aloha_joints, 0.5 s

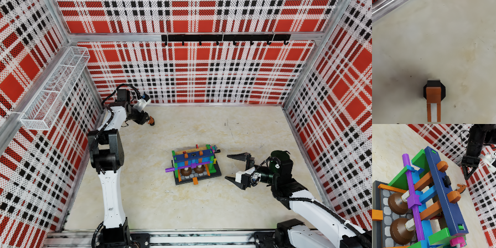R joints 13 57 20 16 -55 -62, 231 -109 189, 33 92 -21, 72 -10 69, 78. L joints 5 135 116 -39 26 34, 582 279 97, 52 -38 -77, -61 -79 -1, 42. Camera -121 64 886, 64 -1 -77, -1 -100 0
[0.090, 2.359, 2.025, -0.680, 0.447, 0.598, 0.47, 0.233, 1.003, 0.351, 0.281, -0.966, -1.084, 0.87]

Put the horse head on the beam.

[0.082, 2.394, 2.027, -0.657, 0.446, 0.592, 0.46, 0.233, 1.003, 0.351, 0.281, -0.966, -1.084, 0.87]
